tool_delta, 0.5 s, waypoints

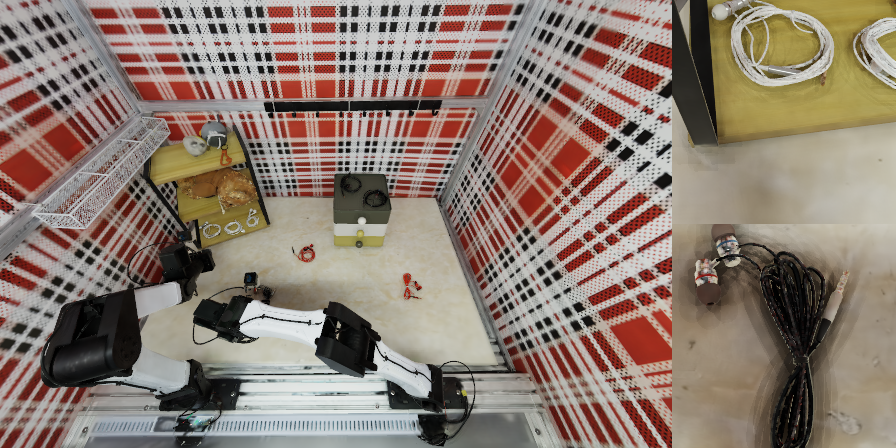R -246 723 259, -7 84 53, 100 2 9, 42. L -484 709 449, -23 53 82, 96 0 27, 40. Camera 794, -1 77 64, 100 1 0

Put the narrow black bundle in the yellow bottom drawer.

R497505506496502497501 L502498496500501500499
